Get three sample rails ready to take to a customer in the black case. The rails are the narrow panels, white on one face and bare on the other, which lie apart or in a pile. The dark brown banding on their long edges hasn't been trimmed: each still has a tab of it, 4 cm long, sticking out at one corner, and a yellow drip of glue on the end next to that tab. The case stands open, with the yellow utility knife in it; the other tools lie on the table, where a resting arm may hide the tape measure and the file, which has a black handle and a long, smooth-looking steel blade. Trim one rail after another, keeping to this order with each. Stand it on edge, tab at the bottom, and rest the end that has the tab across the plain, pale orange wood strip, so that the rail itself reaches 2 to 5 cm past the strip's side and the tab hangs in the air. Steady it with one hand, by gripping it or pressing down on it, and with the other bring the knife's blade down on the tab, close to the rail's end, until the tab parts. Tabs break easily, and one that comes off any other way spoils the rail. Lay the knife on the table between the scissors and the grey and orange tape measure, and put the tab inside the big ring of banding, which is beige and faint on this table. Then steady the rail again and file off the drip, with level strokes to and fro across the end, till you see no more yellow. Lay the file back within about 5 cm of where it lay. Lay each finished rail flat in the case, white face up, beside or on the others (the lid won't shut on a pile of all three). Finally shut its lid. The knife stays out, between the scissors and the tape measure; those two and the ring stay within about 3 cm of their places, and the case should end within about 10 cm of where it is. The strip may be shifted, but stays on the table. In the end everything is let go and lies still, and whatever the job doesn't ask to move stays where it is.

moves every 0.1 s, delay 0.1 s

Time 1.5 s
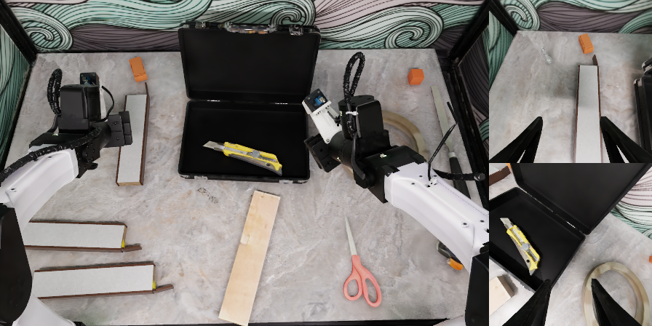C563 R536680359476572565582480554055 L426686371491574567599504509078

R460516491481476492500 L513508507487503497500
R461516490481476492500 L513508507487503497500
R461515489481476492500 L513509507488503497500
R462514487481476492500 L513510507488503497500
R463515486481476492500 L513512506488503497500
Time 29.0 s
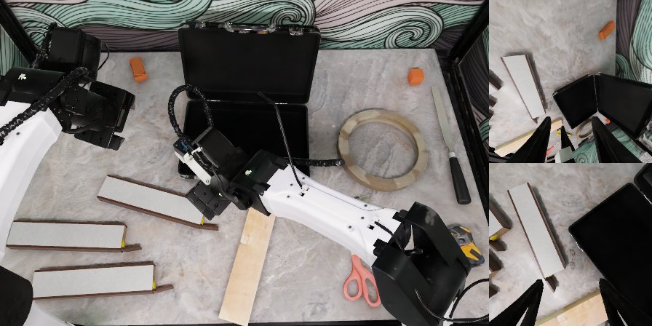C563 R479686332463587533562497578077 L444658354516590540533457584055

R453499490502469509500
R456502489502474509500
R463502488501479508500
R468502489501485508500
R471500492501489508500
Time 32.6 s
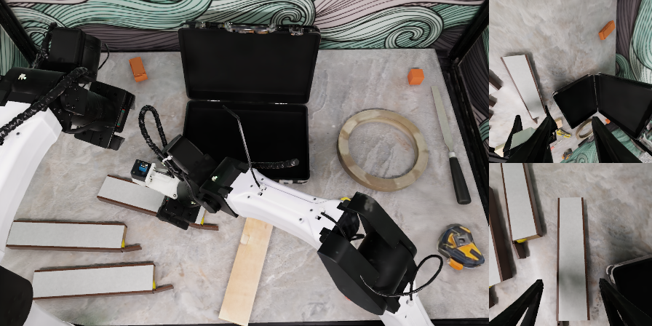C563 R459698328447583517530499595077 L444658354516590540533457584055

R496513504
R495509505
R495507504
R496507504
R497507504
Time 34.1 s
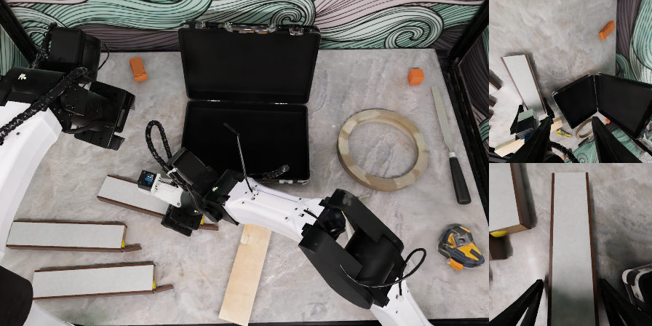C563 R458707328446582518530499595077 L444658354516590540533457584055

hold
hold
hold
R500500501500500500460
R500500501500500500460
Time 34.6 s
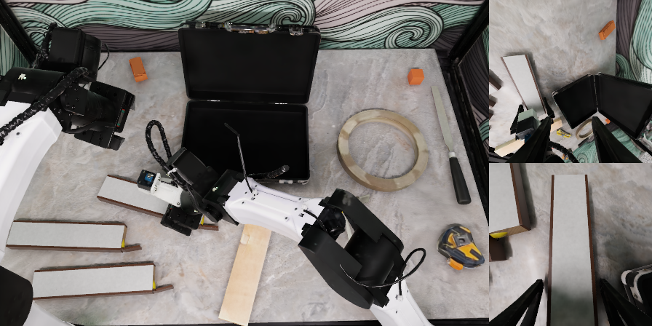C563 R458707329446582519530498595058 L444658354516590540533457584055

R501485501500500500460
R502470500499500500460
R502469500499500500460
R503455499
R503443499
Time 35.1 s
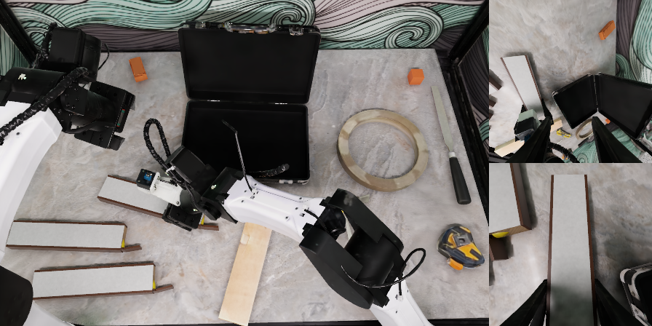C563 R459706328447583517530499595058 L444658354516590540533457584055

R502443499
R499437501506498504490
R496431504510497506490
R494432505516496506490
R493434507522495507490
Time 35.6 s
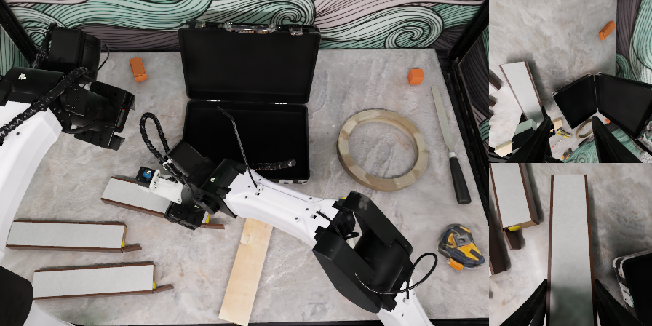C563 R462698327453586517529497596058 L444658354516590540533457584055

R492440506527493507490
R492448503529492506490
R492455504531492506490
R491455507532492506490
R490452510533493507490
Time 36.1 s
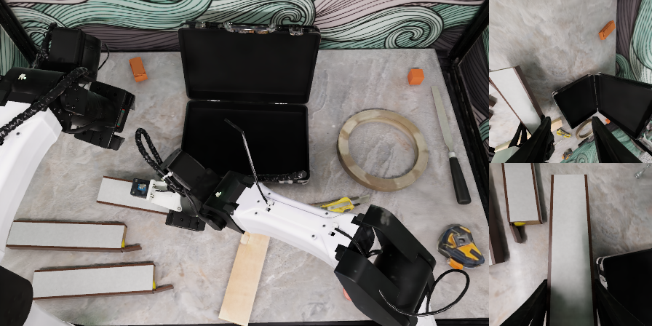C563 R463693325453582532519474595058 L444658354516590540533457584055

R488447512534494508490
R487444512535495509490
R487444511535496508490
R488444511535497508490
R488445511535497508490
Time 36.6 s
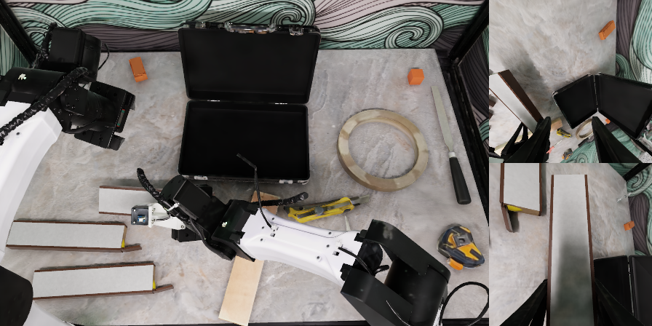C563 R464692324453572551506445584058 L444658354516590540533457584055

R490445511535499507490 L502500487494500501500
R490444511535500507490 L505501475489501501500
R491443511535502507490 L507500465484501501500
R491444510535503507490 L510497461483501501500
R493447510534505506490 L510497459482501501500
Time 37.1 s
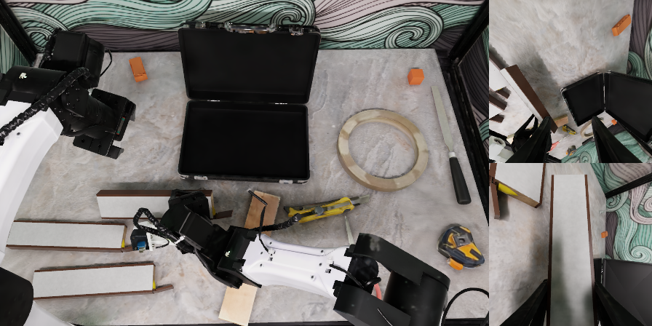C563 R464691324454557569495421561058 L445659347515594530533466588055

R494451509533506505490 L509501457481501501500
R495456510525506507490 L506501469485500501500
R497465509524508505490 L505506474486500501500
R499470507524510504490 L504509479486500501500
R499472506520509505490 L504510484489501500500
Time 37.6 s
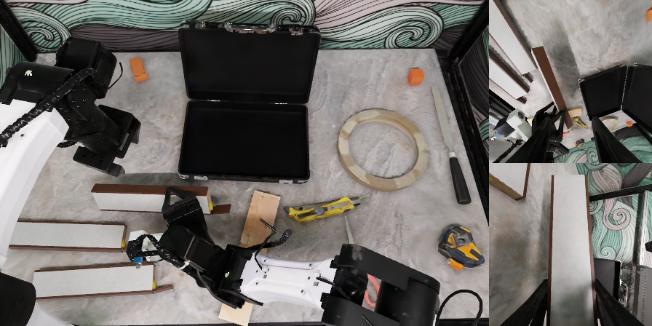C563 R463686325458536583490407536058 L447659336513598514535483592055

R499473504518508506490 L502513488489501500500
R500470505516508507490 L501515493491501500500
R500469505515509508490 L501518494491501500500
R500471503513508508490 L500518495492501500500
R500473502511507508490 L500516495493501500500
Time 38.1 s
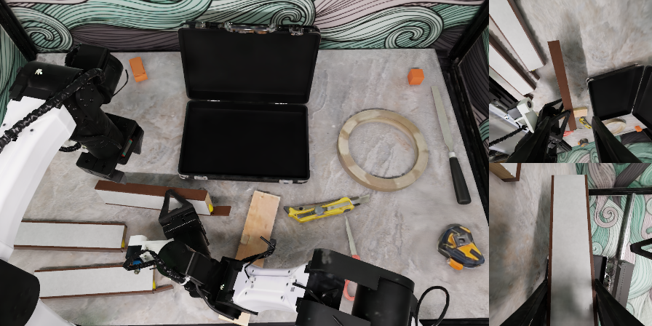C563 R463687325465524591485403520058 L447664333513599504535492593055

R500473503510506509490 L500513497494501500500
R501475502513509507490 L500511498495501500500
R501478501517512505490 L500509499496501500500
R501479500516511505490 L500507498497501500500
R499474501513508508490 L500506499497501500500
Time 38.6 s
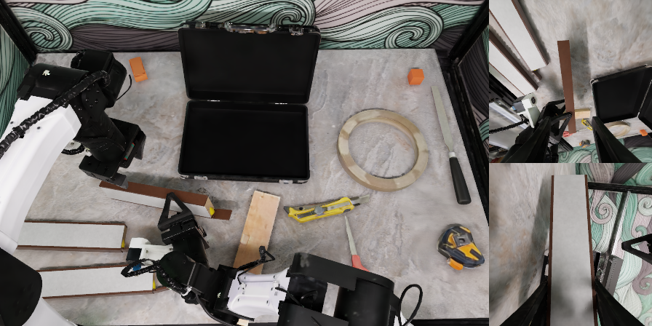C563 R464689325471516594480403510058 L447666332513599501535495594055

R498464503509506512490 L500506499497501500500
R497460505507505515490 L500505499497501500500
R497464504505504514490 L500504499
R496467503505503513490 L500503499
R496471502504502512490
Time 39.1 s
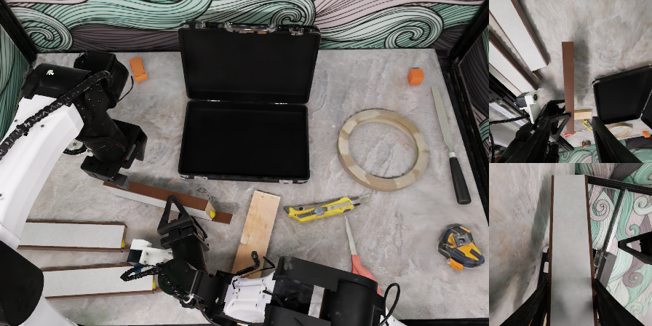C563 R465688325475509596479402504058 L447667332512599499536496593055

R498477501503502509490
R499485500501501506490
R499490500500500503490
R499492499
R498494499
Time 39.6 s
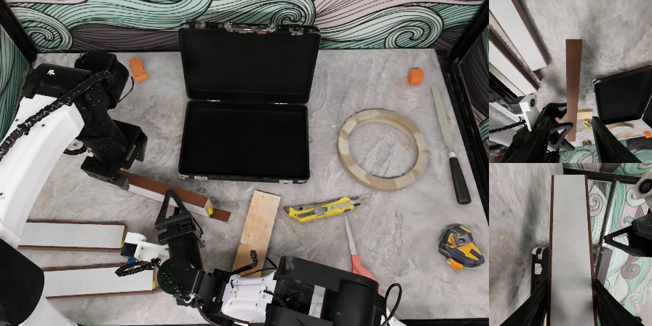C563 R464682326477504597488401501058 L447668332512599498536497593055

R498498499
R499502499
R499504499
R499504500
R499503500
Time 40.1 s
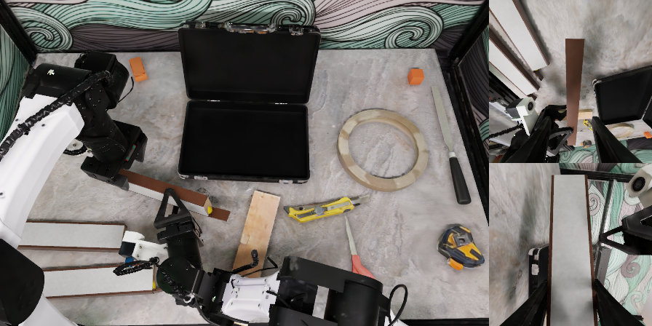C563 R464681325477504597489401502058 L447668332512599498536497593055

R499502500
hold
hold
hold
hold
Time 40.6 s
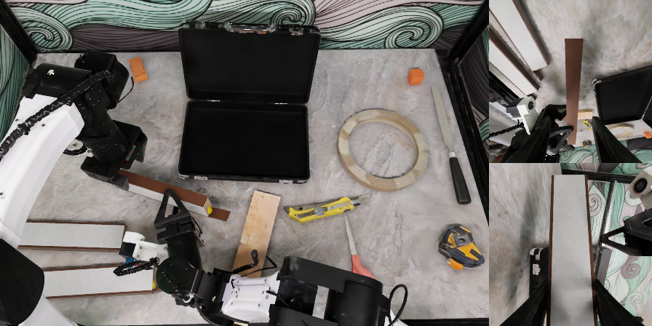C563 R464682325477505597488401502058 L447668332512599498536497593055

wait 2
L500509501
L501517502500501499500
L501519502
L501520502
L502517504
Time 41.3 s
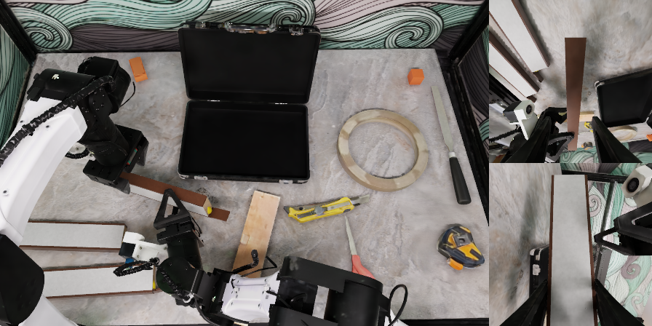C563 R464682325477505597488401502058 L447671331512599497536499593055

L502516503
L502513503
L503513503
L503512502
L503512502
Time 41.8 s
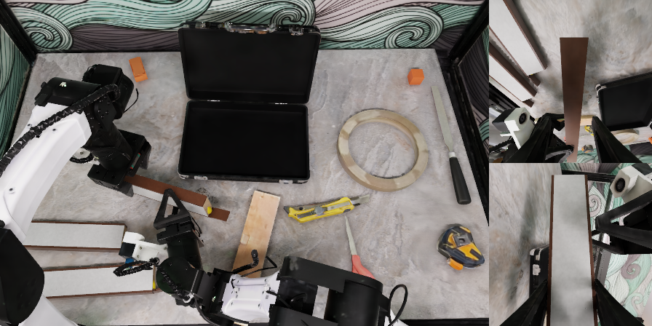C563 R464682325477505597488401502058 L447676332513599497536498593055

L503513501
L503510500
L503508500
L503505500
L502505500
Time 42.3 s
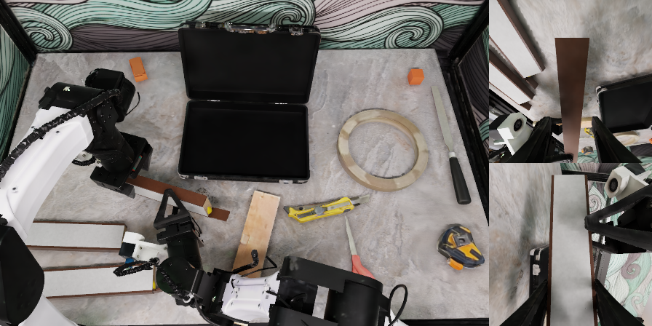C563 R464682325477505597488401502058 L448678332513599498536497593055

L502505499
L502505499
L502503499
L502502500
hold
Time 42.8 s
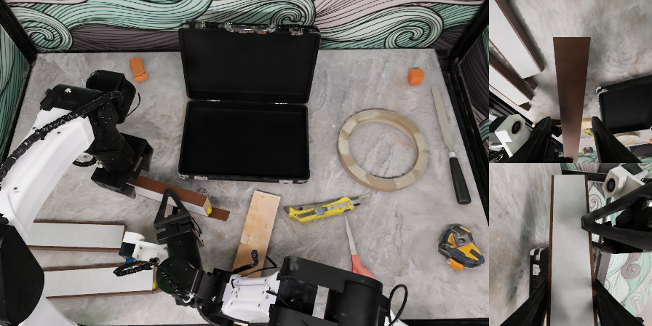C563 R464682325477505597488401502058 L448679332513599498536497593055

hold
hold
hold
L500499499500501500460
L500500499500501500460
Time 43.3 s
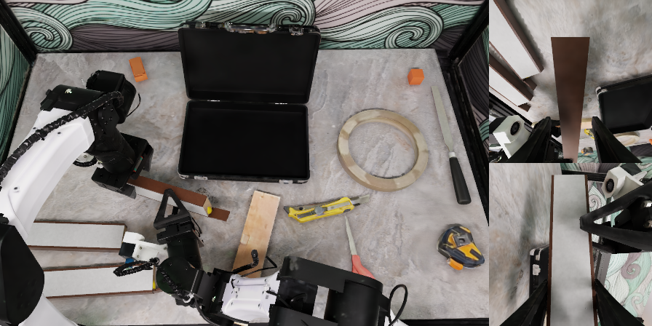C563 R464682325477505597488401502058 L448680333513599498536497593045

L500500499500500500464
L500499500501500500478
R500500500500500500532 L500500500501500500478
R500500500500500500532 L500500500501500500478
R500501500500500500527
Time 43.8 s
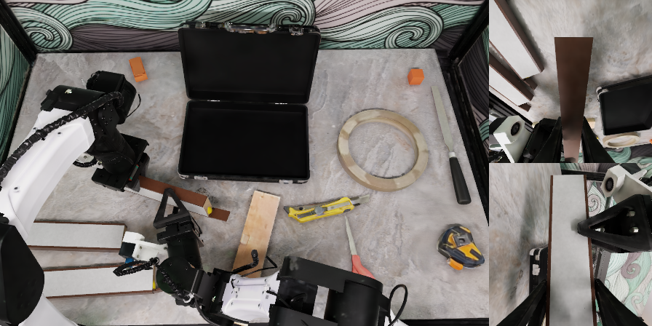C563 R464681325477504597490401501075 L448680332513599497536498593022

R501505499 L501496502
R502508499499500496500 L501495502
R502508499499500496500 L500495502
R502508499499500496500 L500495502
R506508485499500497500 L500495502
R509507471499500497500 L500495502
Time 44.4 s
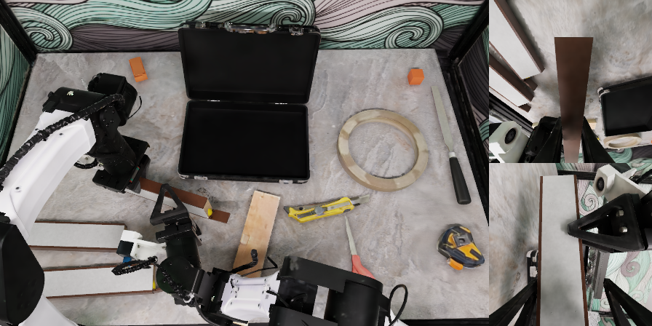C563 R463680325477503597491400501089 L448681332513599497536498593022

R513506459 L500495502
R514500455 L500496501
R521495464499501500500 L499497500
R528494474498502499500 L499498499
R537493487497501495500 L500498499
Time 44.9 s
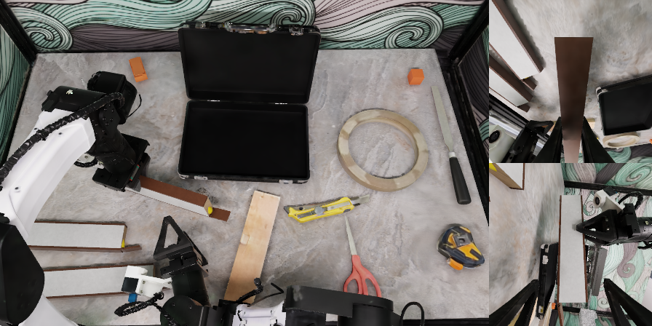C563 R468681308472506596487401502089 L448680332513599498536497593022

R542492495496500492500
R546494499494498490500
R544496500493496488500
R544500502492495487500
R543504503492495486500
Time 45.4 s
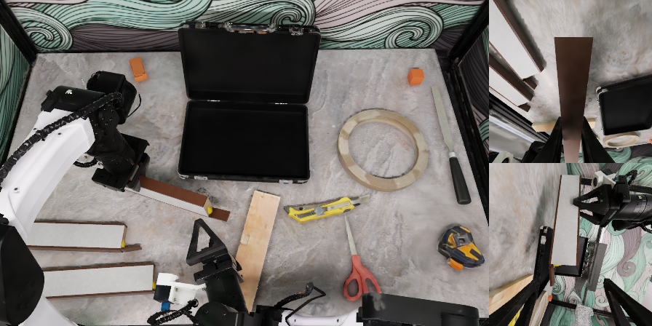C563 R485673306471513595480402507089 L448680332513599498536497593022

R543507503491495486500
R543508503490496486500
R544510503489497487500
R545512503488497487500
R546516504487498487500
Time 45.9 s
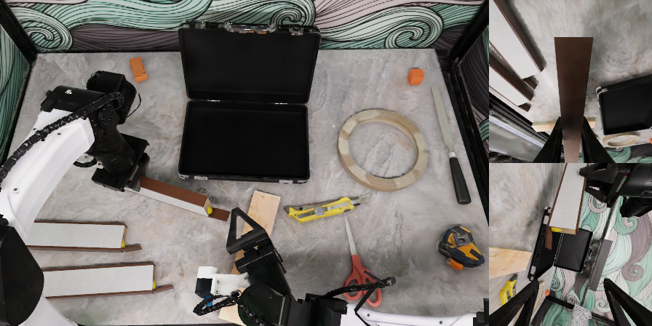C563 R502668308469524592472405515089 L448680332513599498536497593022

R546518504485499487500
R544520504483500487500
R543523504482501487500
R540525505479503486466
R536524506477504487466
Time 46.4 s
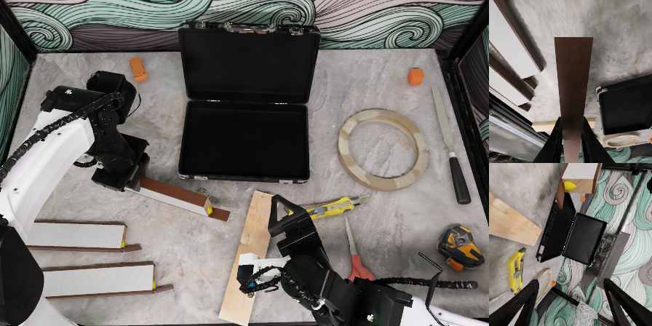C563 R520669312475541588465412531073 L448680332513599498536497593022

R531521507476505487482
R530520507474506488500
R528523506473507488500
R527526505471507487500
R525528504470507488500
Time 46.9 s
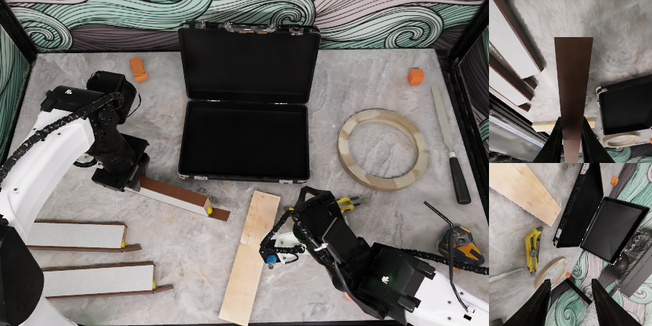C563 R531673318491565575461428558055 L448680332513599498536497593022

R524527504470508490500
R521526503470508491500 L513501497500501500490
R519525502470508493500 L526502494500502501490
R517525501470509494500 L537503492
R516525500469509494500 L540504492500501501490
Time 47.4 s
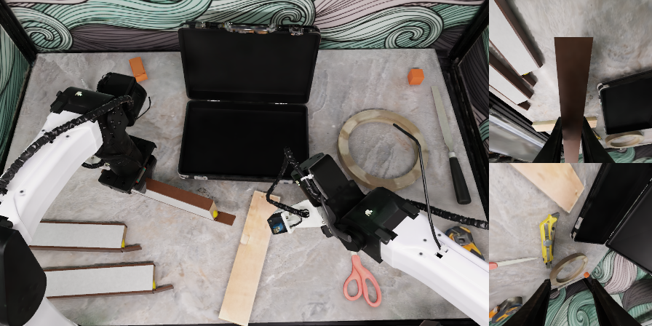C563 R538678324505584554464451580055 L453680331512599498539497592022

R516525498469510494500 L538505494
R516524497468510494500 L537506495500499501490
R516525495470510495500 L537509496
R516526493471509495500 L538511496499498502490
R513534487476506496500 L538514496498498503490
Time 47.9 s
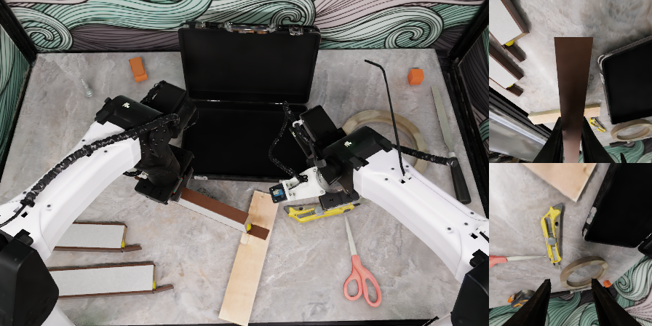C563 R543685331515596523476481595055 L471678325512599499544496590022

R510537483481504497500 L535514497498498503490
R507531481486502498500 L525513499498498503490
R505523483489501498500 L519514499498497503490
R505516487491501498500 L515514500498497503490
R505513489492501498500 L515515499498498503490
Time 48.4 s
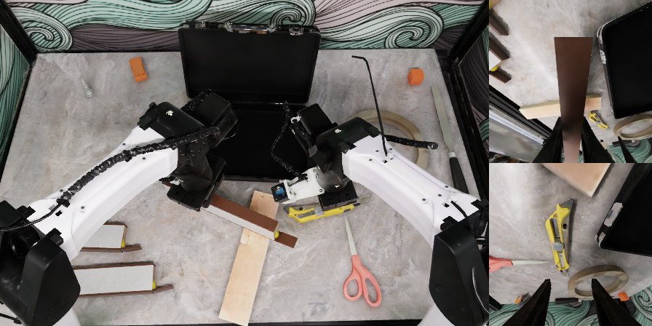C563 R544692330516598513479491597055 L483679323510599499545496589022

R505513488492501498500 L514515499498499503490
R505512488492501498500 L509513501498499502490
R505512488492500498500 L505515503498499502490
R505511489492500498500 L503517503
R505507490494500498500 L503520503
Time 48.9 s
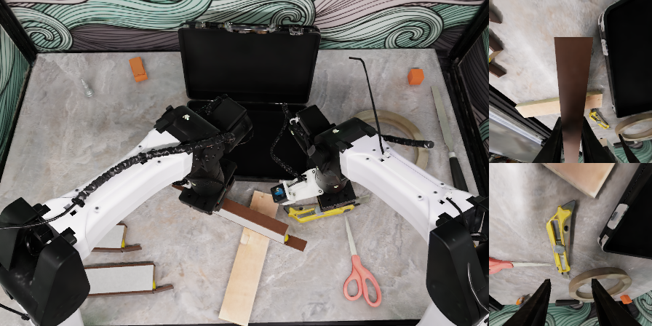C563 R544694329517598510479493598055 L486680322510600498545497589022

R504503493496500499500 L503522502
R502500495 L503524501498499502490
R501500498 L502524500498499503490
L500523499497499503490
L499520499497499503490
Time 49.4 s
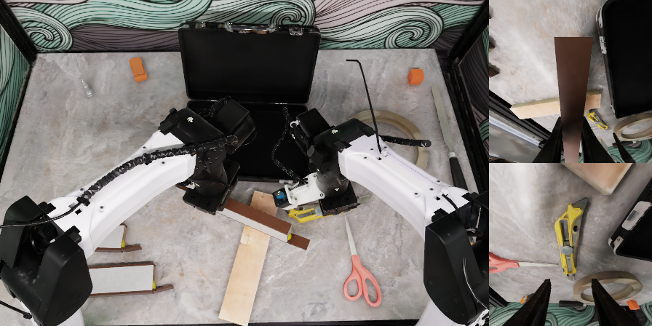C563 R545695327518598505480498598055 L488682323511599500545495589022

L498519499497499503490
L497518499497499503490
L497518498497499503490
L497516499497500503490
L499509500
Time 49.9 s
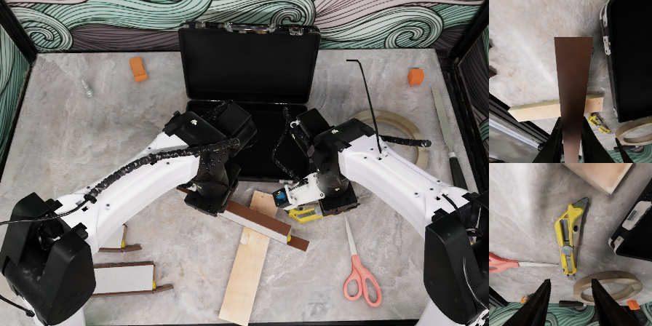C563 R545695327518598505480498598055 L487686322508600498544498590022

L500503501
hold
hold
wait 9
R499511500 L499506500
R498521499 L498512501499500499490
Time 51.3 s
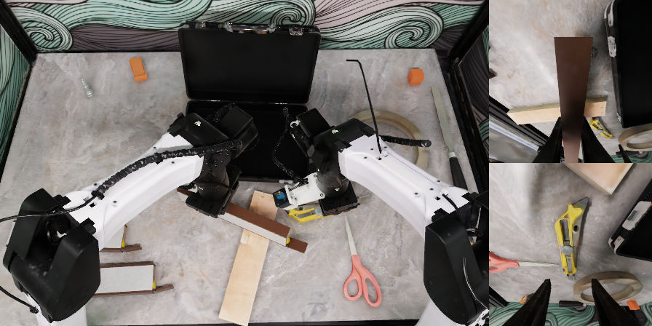C563 R545696327518598505480498598055 L488687322508600497544499590022

R498521499 L499512501
R496522501 L500514500
R494520504 L501514502
R495519503 L500516501
R495518503 L500515502
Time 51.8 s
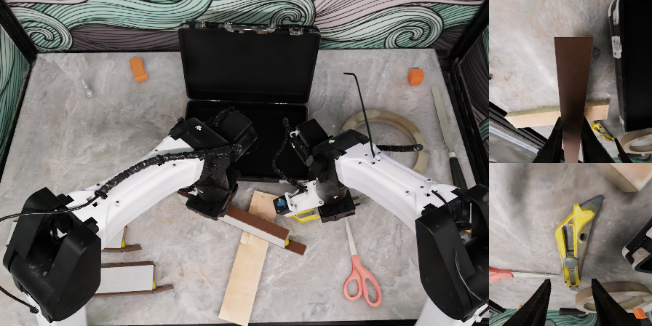C563 R546704326518598505480499598055 L487691322508600497545499589022

R496515503 L500514502499500498490
R496514503 L500513501
R496513502 L500512501
R496510501 L501510500
R497507501 L501511501
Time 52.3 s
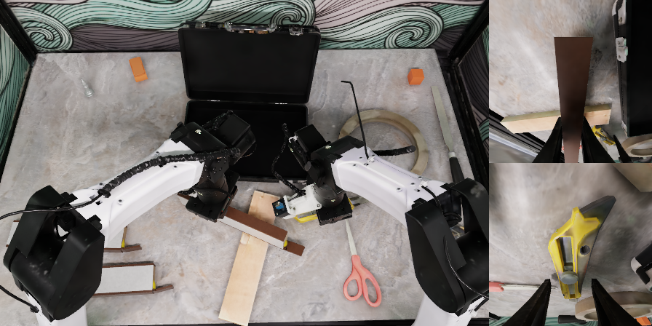C563 R545708326518598505480498598055 L487693323509600498545498589022

R497504501 L500514500
R497504500 L500514500
R497504500 L500511500
R497504499 L500508500
R498503499 L500507500
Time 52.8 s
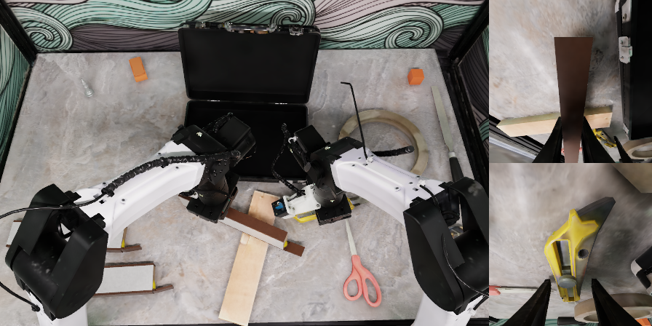C563 R545709327518598506480498598055 L487695323509600498545498589022

R498501499 L499507500
R498500499 L499507499
L499506499
L500505499
L500505498
